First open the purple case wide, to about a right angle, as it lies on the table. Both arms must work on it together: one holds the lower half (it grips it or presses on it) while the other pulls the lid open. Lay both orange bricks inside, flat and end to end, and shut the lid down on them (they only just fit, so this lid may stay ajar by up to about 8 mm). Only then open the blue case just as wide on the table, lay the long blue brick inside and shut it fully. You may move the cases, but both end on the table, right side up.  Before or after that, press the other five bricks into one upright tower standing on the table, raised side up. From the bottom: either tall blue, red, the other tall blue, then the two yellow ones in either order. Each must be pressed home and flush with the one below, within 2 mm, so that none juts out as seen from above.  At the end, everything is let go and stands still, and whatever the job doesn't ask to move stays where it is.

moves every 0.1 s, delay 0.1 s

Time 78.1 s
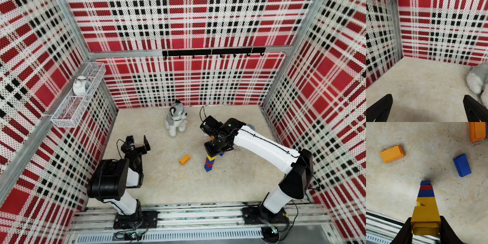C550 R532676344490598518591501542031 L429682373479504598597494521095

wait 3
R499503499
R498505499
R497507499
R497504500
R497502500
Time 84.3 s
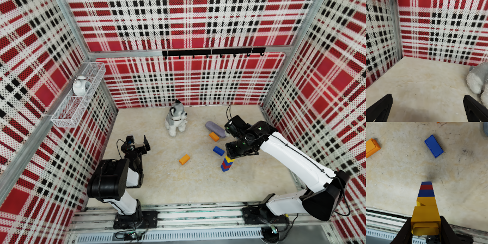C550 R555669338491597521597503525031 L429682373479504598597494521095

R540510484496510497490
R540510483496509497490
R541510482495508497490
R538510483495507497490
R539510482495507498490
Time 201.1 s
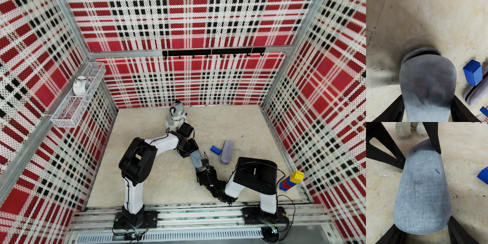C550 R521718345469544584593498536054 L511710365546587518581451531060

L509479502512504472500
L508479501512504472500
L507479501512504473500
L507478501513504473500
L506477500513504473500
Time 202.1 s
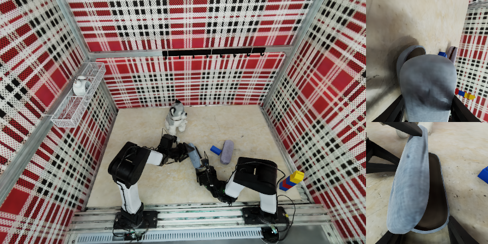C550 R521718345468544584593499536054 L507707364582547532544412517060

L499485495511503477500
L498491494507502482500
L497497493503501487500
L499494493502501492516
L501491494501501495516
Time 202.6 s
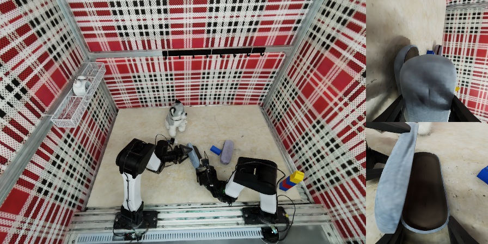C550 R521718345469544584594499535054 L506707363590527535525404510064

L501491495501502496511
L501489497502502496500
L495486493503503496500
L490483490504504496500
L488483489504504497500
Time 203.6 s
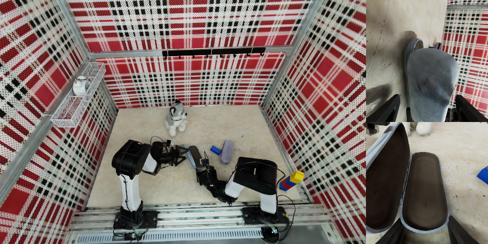C550 R521718345469544584594499535054 L500707360590527533524404515075

L492484495507502498500
L491483495507502497500
L494484495507502497500
L497484495507502498500
L500484496507503498500
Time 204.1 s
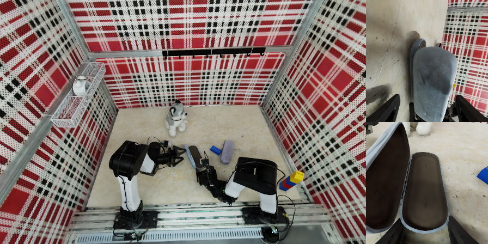C550 R521718345469544584594499535054 L497707359590528534524404516075

L501484496507502498500
L501485497507502497500
L500485497507502497500
L501486498507502497500
L501488500506502498500
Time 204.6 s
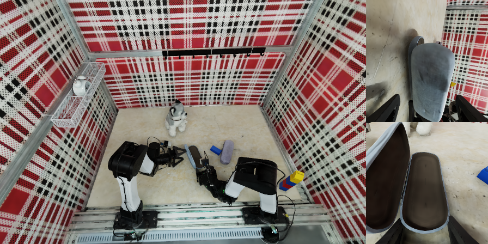C550 R521717345469544584594499535054 L497705358590526533523404513075

L500492501504501499500
L500497500
hold
hold
hold
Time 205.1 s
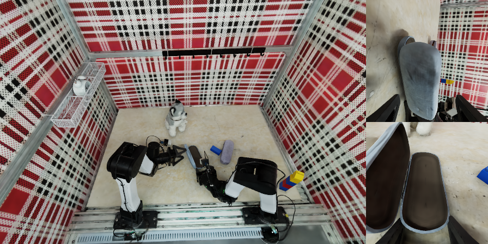C550 R521717345469544584594499535054 L497702358591523533522403508075

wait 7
L498492497495499502500
L497482494492499503500
L492480493489496508494
L488488494487493513494
R500500500500500500524 L485505493484491517488
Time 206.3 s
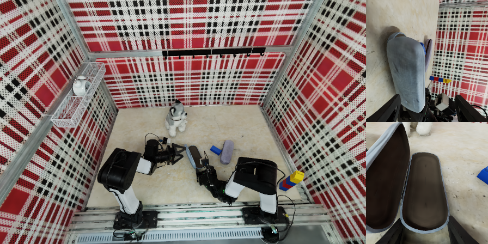C550 R521717345469544584594499535054 L496694356590527534524404511071

R500500500500500500524 L484516493482491520488
R500501500500500500516 L483520491482491522488
R501503499 L482519490483492524488
R509498488499501497500 L482515489484494525488
R516493476499502495500 L482513489485496526488
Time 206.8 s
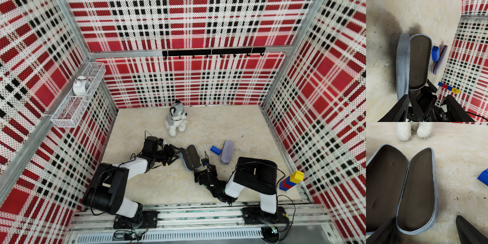C550 R520716346468542585594501535077 L491695354578550536542414529049

R522486471497501490500 L481512488485497527488
R525484471495500486500 L480510486486498527488
R526488484492499480494 L479509485486499528488
R527497492489497475494 L479507485487500528488
R525505501487496471492 L479506485487501529488
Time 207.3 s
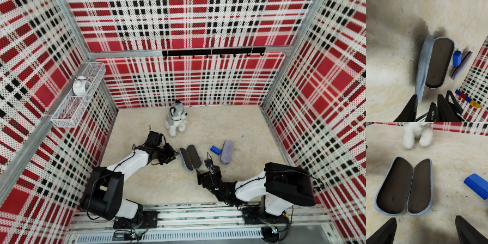C550 R524703338469545584593496537071 L485696352557577529565436542024

R520506505485494471495 L478509485486502529488
R519507506484493471494 L477512484485503530489
R518507504483491472500 L475512483485504531492
R518507504481490473500 L476509483485505531495
R518506504480490474500 L476507484486506530500
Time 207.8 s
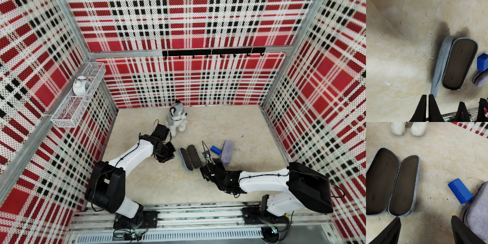C550 R529699344480560578589478540064 L482696350535592518581461544004

R518506504478489476495 L477505486487507529496
R518508503476489476495 L477505486487508529500
R518512502474488477500 L483502490489508524500
R518516501472488477500 L489500493492507519500
R520519500470488479500 L490500493494504514504
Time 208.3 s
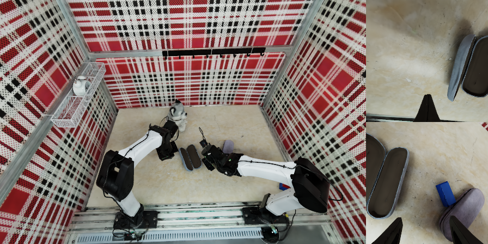C550 R533695352490576564580467551060 L479696349511599506591487538000

R520518500468488481500 L491501493495502510500
R519517500467488484500 L491502493495501508500
R518517499465488486500 L492503494495500507500
R518518498464488490495 L494502495496500506500
R519519497463488492495 L494502496496500505500
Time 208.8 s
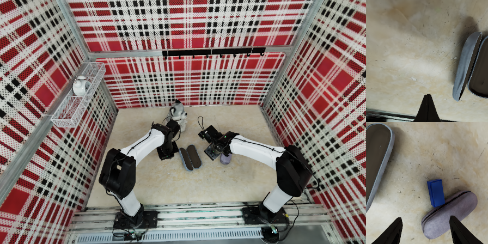C550 R539696362501592540570471566059 L478696348505600504593494536000

R518520496465489495500 L495502496497500504500
R514519494468490498500 L497501497498500503500
R510517491472492500500 L498501498
R507514490477494501500
R505511489482495501500
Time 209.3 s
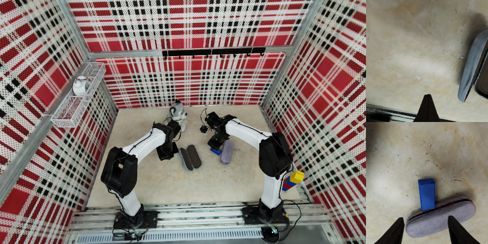C550 R544700370503599514564487576055 L476696347501600501593499536000

R503509489486496501500
R503509490487497501500
R502509492488498501500
R503510493489499501500
R503510493489499501500
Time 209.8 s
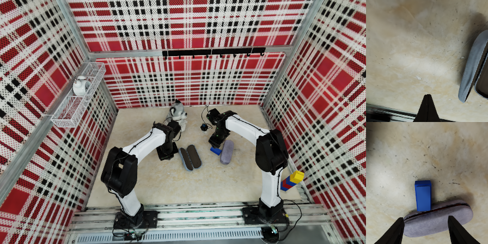C550 R545700373501600509562492578055 L476696347501600501593499536000

R502510491489499500500
R501509489490499500500
R500510487490499500500
R500510485490499500500
R500510485490499500500
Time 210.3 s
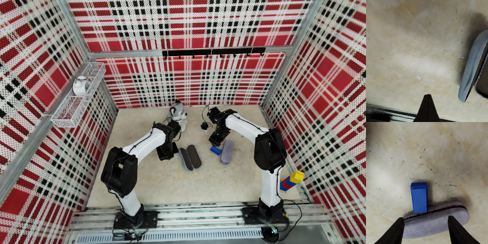C550 R545700375501600509562493578055 L476696347501600501593499536000

R500510485490499500500
R501508487491500500500
R501505491494500500500
R501501495497500500500
R500499498
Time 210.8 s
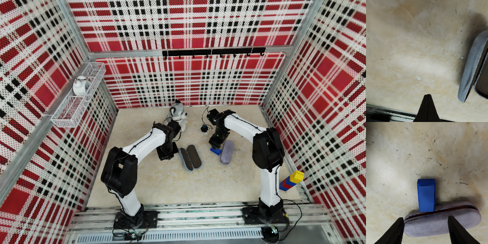C550 R546702371501600500561500579055 L476696347501600501593499536000

hold
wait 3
R501508503
R501517506502499501500
R501525506
R502530503
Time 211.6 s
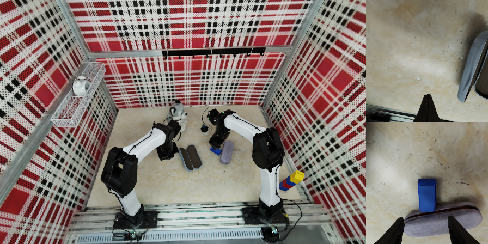C550 R546703372500600501561499579055 L476696347501600501593499536000

R501526501
R500522500
R500518500
R500517500
R500516499
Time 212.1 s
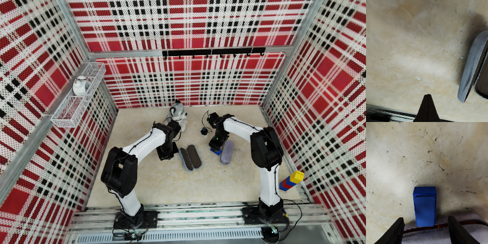C550 R546710372500600501561499579055 L476696347501600501593499536000

R501516498499500499500
R501516497
R502516496
R502514495498500499495
R502513495498500499495
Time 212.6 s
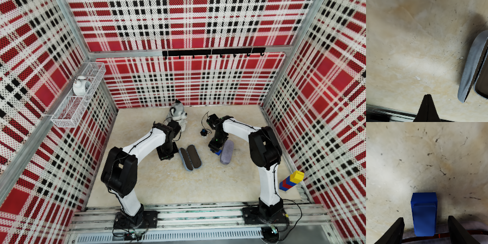C550 R546714373500600501561499579054 L476696347501600501593499536000

R502511496499500499491
R502510496499500499493
R502509496
R502508496
R502508496
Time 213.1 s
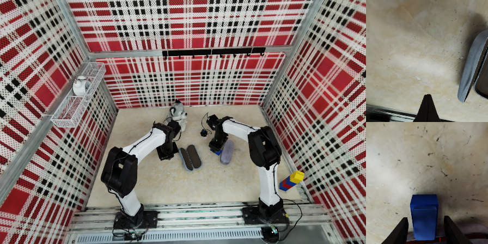C550 R546715373500600501561499579045 L476696347501600501593499536000

R502508495
R502506496499500499495
R501504498499500500495
R501502500500500500490
R500500500500500500490
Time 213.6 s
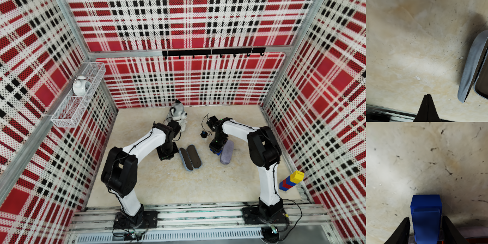C550 R546717371501600500561500579039 L476696347501600501593499536000

R500500500500500500490
R500500500500500500490
R500499500500500500490
R500500500500500500495
R500500500500500500495
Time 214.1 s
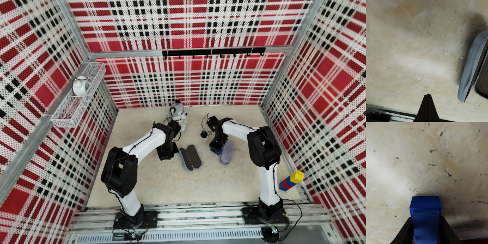C550 R546717372501600500561500579031 L476696347501600501593499536000

R500500500500500500495
R500500500500500500505
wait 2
R499488497497500499500
R497476494495500498500
R495462495496502498500
R494453496497503498500
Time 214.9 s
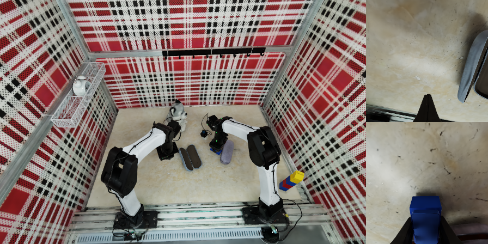C550 R546714372501600498561501579031 L476696347501600501593499536000

R487454492498509499500
R479455489499514499500
R471464485499520499500
R466472484500524500500
R463484483500527500500
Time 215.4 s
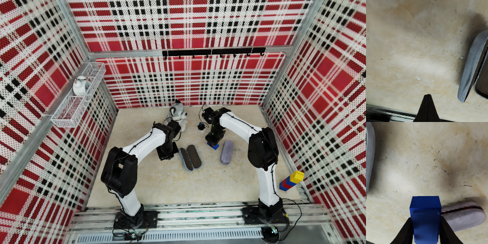C550 R538699371501600500570500572030 L476696347501600501593499536000

R462493484499528500500
R474497489499522500500
R476499492500521500500
R479500493501519500500
R477500495501517501500
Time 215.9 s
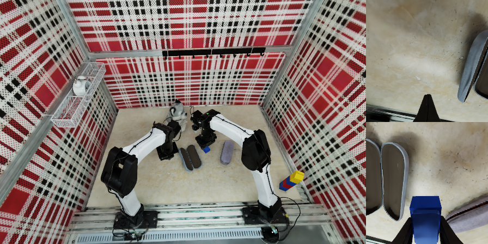C550 R526698366501600499585500552031 L476696347501600501593499536000

R478500495501514501500
R481500496502511501500
R486500498502509501500
R488499499502507502500
R488500499502506502500
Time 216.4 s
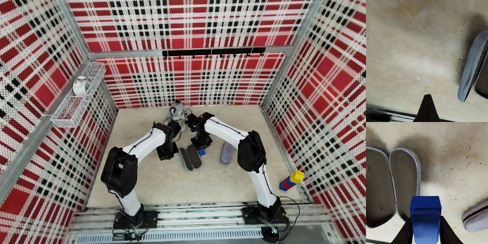C550 R520700363502600498591499540031 L476696347501600501593499536000

R488502499502505501500
R488503498501505501500
R489504497501504501500
R492501498501503501500
R494499500
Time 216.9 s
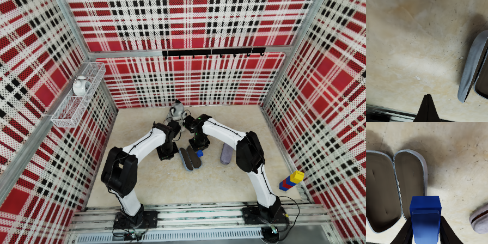C550 R517702362501600499593499536031 L476696347501600501593499536000

R496499500
R496499500
R497499499
R497499499
R497499499
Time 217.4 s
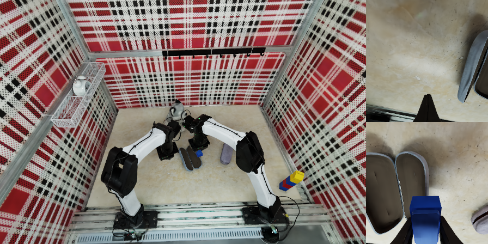C550 R517702362501600499594499535031 L476696347501600501593499536000

R498499500
hold
hold
hold
R494507500501500501500
R490515500502500502500
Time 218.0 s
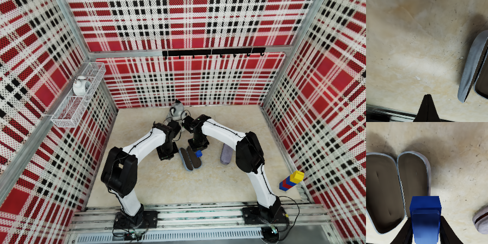C550 R516702362501600499594500534031 L476696347501600501593499536000

R492522499
R496525498
R499519501
R500515503
R501513503500500500500
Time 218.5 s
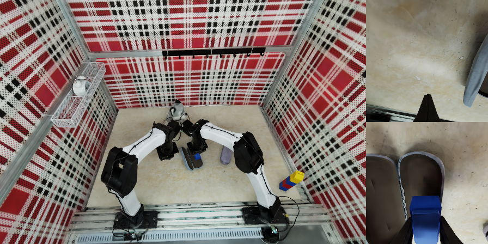C550 R514708361499600500594500535031 L476697347501600501593499536000

R502513502
R503513501
R505513500
R506512500
R505510500
